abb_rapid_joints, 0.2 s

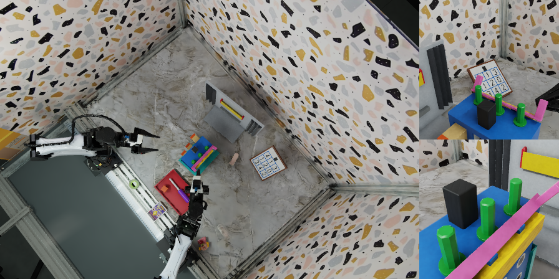R joints 27 60 30 16 -18 -3, 291 -96 229, 69 69 -20, 71 -71 -1, 0. L joints -34 45 41 0 13 0, 237 98 334, 68 -73 -6, -73 -69 0, 47. Camera 289 -169 1508, 10 12 -99, 76 -65 0
T_ROB_R: MoveAbsJ [27.2,60.1,30.5,16.4,-17.9,-2.8], vmax, fine, tool0;
T_ROB_R: g_MoveTo 0.0;
T_ROB_L: MoveAbsJ [-33.9,44.8,40.7,-0.1,13.1,-0.3], vmax, fine, tool0;
T_ROB_L: g_MoveTo 47.4;

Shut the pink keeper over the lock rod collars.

T_ROB_R: MoveAbsJ [25.0,58.1,30.4,15.8,-21.7,-3.4], vmax, fine, tool0;
T_ROB_L: g_MoveTo 48.0;
